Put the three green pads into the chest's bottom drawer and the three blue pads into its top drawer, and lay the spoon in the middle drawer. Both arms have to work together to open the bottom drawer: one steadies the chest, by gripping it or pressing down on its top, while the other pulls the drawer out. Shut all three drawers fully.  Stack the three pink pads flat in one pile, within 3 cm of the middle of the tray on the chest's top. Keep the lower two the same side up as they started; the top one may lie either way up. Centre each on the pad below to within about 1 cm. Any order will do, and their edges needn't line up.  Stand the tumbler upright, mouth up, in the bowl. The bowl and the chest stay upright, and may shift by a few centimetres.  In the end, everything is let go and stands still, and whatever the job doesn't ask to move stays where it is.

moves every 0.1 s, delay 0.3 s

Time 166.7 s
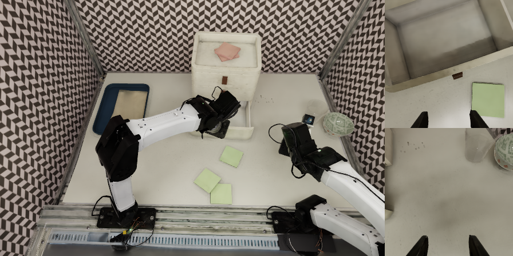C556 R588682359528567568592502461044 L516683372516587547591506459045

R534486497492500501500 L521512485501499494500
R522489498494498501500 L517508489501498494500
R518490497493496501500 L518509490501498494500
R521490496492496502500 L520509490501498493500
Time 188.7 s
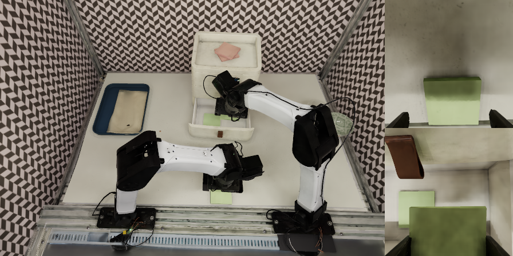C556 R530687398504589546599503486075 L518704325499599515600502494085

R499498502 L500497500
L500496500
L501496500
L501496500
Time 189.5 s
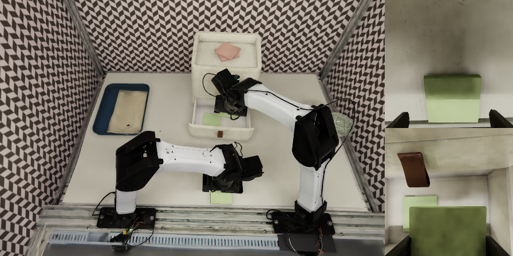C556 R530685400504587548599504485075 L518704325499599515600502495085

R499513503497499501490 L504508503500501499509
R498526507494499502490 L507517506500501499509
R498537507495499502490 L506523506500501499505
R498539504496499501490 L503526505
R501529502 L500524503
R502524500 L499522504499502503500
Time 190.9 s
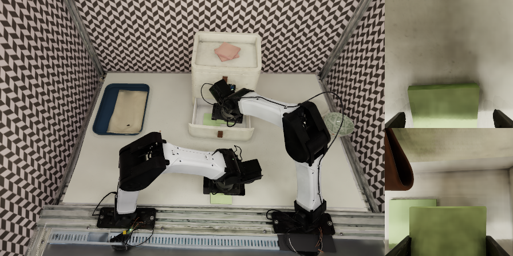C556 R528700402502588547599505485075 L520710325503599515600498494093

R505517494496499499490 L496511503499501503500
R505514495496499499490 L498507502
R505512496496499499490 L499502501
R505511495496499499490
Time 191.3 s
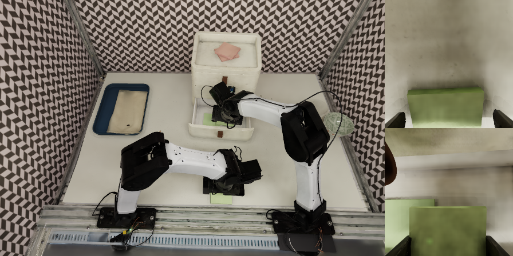C556 R528703401503588547599505485075 L519713326500599515600501494093

R505511495496499499490
R505510495496499500490
R505510495497499499490
R504508496
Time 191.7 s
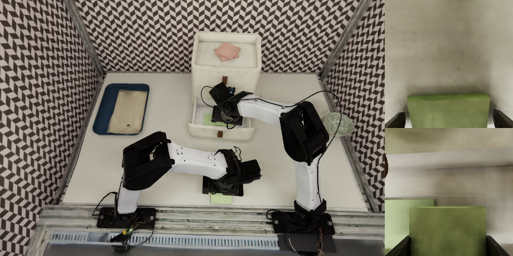C556 R528703401502589546599505486075 L519713326500599514600501493093

R502504499
hold
hold
hold
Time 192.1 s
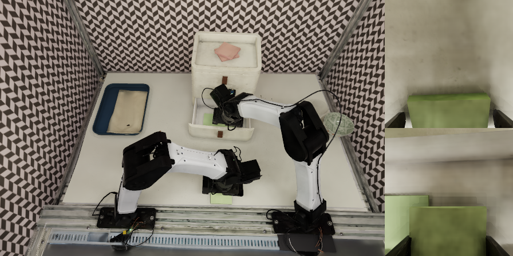C556 R529706400503590544599504486075 L519713326500599514600501493093

R500500500500501500514 L501499500500499500460
R500500500500501500511 L501499500500499500460
R501500500500501500509 L501499500500499500460
L501499500500500500460
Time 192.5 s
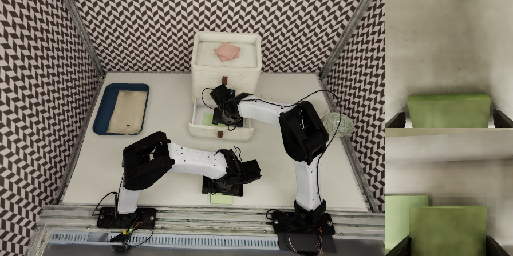C556 R529706400503590544599504486075 L519713326500599514600501493077

L501499500500500500460
hold
R504488495497500498500
R508476491494500497500
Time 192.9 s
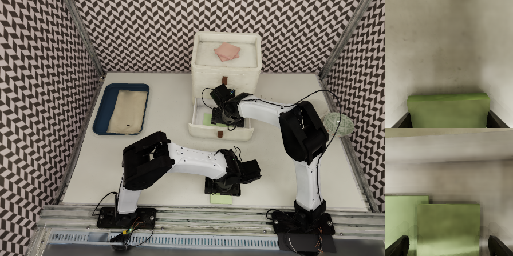C556 R529706400503590544599504486085 L519713326500599514600501493076

R506461495496499498500
R502450501500498500500
R501459501
R509458494503494502500
R518454489505491503500
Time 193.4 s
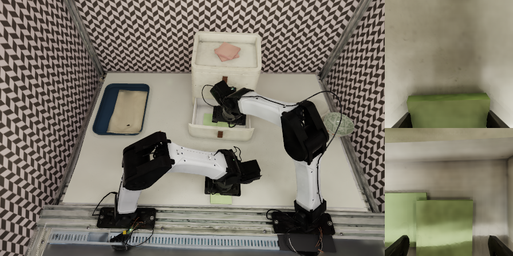C556 R530700400505591540599501486085 L519713326500599514600501493076

R517457490506492503500
R522458490507491503500 L498500500
R525465488506489502500 L496501499500500502490
R532470483504487501500 L495501499
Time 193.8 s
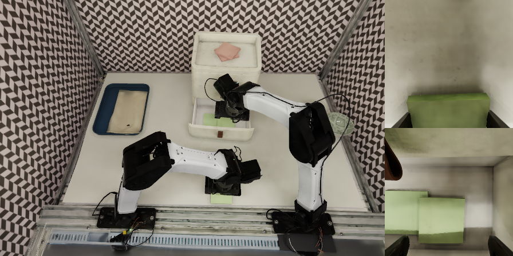C556 R534691398502591542599502490085 L519713326500599514600501493076

R523473490504490502500 L495501499
R522471493506489503500 L496494501
R525474492505488502500 L496486503501501502490
R532476488505487502500 L497480504
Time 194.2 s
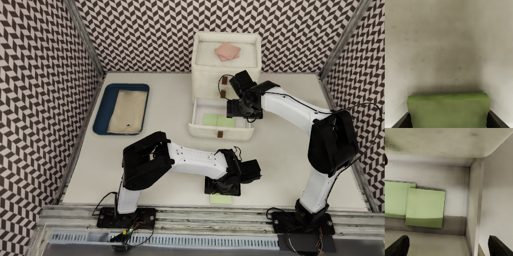C556 R545685394499590544600503496085 L519713326499599514600502493076

R524476492505489502500 L498482504
R524476494506489502500 L497481515505502501490
R526479496506487502500 L496479525507503501490
R533481494505486502500 L499474535509504500490
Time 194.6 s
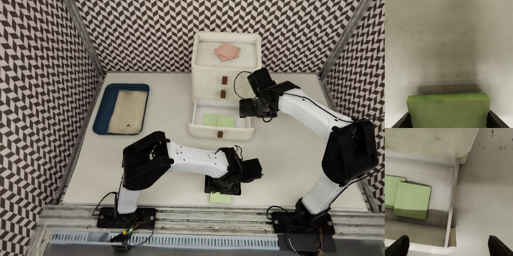C556 R555680392495589545600504503085 L519710326497599514600504493076

R525481497506489502500 L499478529508504500490
R522481499506488502500 L499478531509505500490
R523484498506487502500 L499477534509505500490
R532485499506487502500 L501473542510505499490
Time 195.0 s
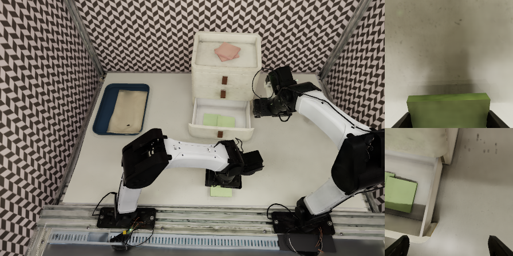C556 R567678391493588547600504508085 L519705333497598518600504493076

R527485499506490501500 L501476537510504499490
R524484500507488501500 L501478536510505500490
R523486501506487501500 L501480536509505501490
R530486502506487501500 L502478542510504501490
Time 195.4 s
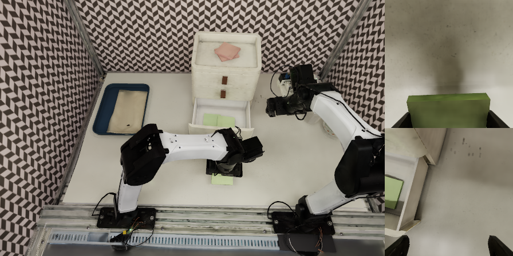C556 R577677391490587548599504514085 L521700342499597522600503491076

R526487502506489501500 L501483537509503501490
R523488504506488501500 L500487537509504503490
R525490508505487501500 L501487537509504503490
R530492510505487501500 L503484543510504502490
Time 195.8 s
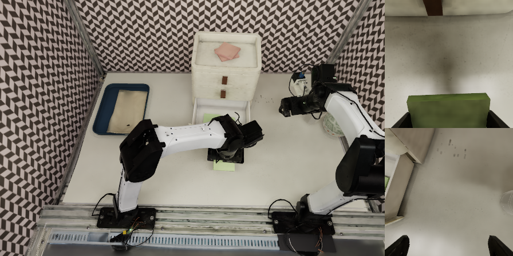C556 R589676391487586549598504519085 L523693352503596529599500490076

R525492508505489500500 L502486538509503502490
R523493507505488500500 L502486538509503502490
R525494508505487500500 L503486539509504502490
R530495511505487501500 L504485544510504502490
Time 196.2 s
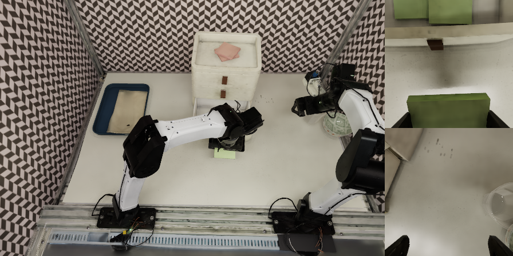C556 R601677393485586549597504524085 L524689362503594534599501488076

R525496508505489501500 L503487538509503502490
R522499507505489501500 L503488540510503501490
R521499507505488501500 L504490540510503502490
R523500510505488501500 L504490543510503501490
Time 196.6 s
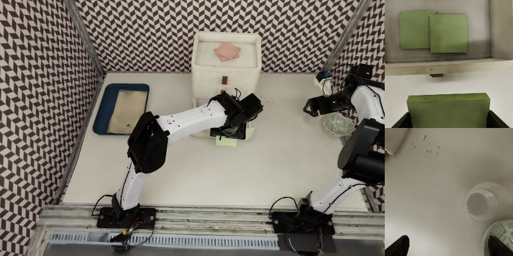C556 R615679395482585549595503530085 L526684375505591541599501487076

R522500508505489500500 L505490541510502501490
R513501506504490501500 L503494536509502501490
R503499506504491501500 L504497531509502500490
R499498507504492501500 L504499527508502500490
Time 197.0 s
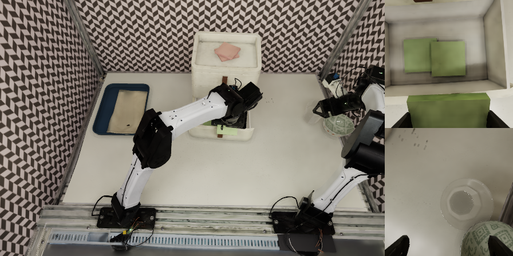C556 R624683397479585548593502536085 L527682385506589545599501485076

R498498507504493502500 L505499525508502500490
R499496507504495502500 L505498523508501499490
R500495507504496502500 L505497522508501499490
R500495506504496501500 L505496521508500499490
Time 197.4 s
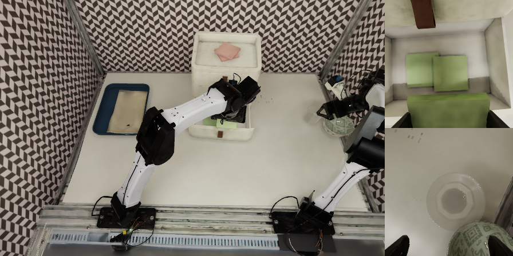C556 R627686397477585547591502542085 L528683391506588547599503484076

R500494507505496501500 L505496522508500499490
R500495507505496501500 L505497522507500499490
R499493507505496501500 L504496519507500499490
R498492506504497502500 L504495516507500499490
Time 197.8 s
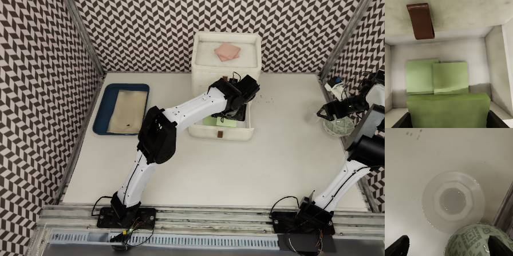C556 R628688398476585546590502543085 L528684394506587549599503483076

R497491506504497502500 L503495513506500499490
R497490506504497502500 L504495512506500499490
R497490505504497502500 L503495511506500499490
R496490504504498502500 L503495511506500499490
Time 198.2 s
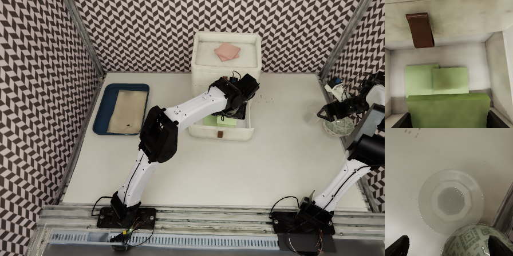C556 R628688398476585546590501544085 L529684396506586550599503483076

R496492503503498502500 L503496510505500499490
R497495501 L501498507503500499490
R498495500 L500500504
R499497500
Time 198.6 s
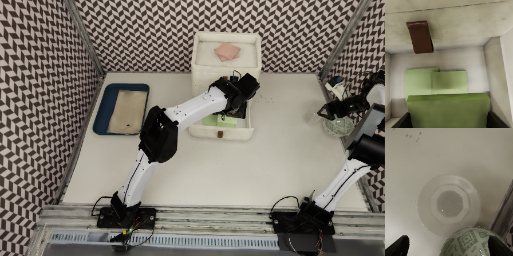C556 R628687399475584548589501545085 L529683397507585552599503483076

L499502499
L499503498
L499503498
L499503498
